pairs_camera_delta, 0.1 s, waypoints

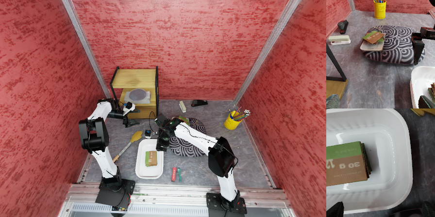R -23 216 826, -35 58 74, 11 -76 64, 86. L -162 56 847, 93 16 33, 9 76 -64, 87. Camera 883, -1 -65 -76

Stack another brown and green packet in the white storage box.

R: position x=+33 y=-22 z=+11 rotation rx=-0.6 ry=+1.1 rz=+0.5 grip=+1 | L: position x=+0 y=+0 z=+0 rotation rx=+0.0 ry=+0.2 rz=-0.1 grip=+1
